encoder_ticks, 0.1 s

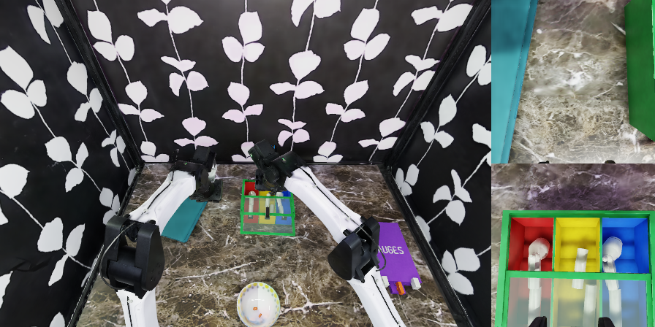R joints 38 140 147 -69 18 34, 485 -7 176, 53 2 -85, -3 -100 -4, 33. L joints -14 113 98 -52 2 -9, 453 188 139, 36 -13 -92, -9 -99 10, 34. Camera -60 57 836, 70 2 -72, 2 -100 -1
2476,3644,3722,1258,2255,2436,33,1888,3332,3158,1460,2071,1942,34

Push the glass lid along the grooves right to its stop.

2481,3659,3723,1233,2258,2448,34,1888,3332,3158,1460,2071,1942,34
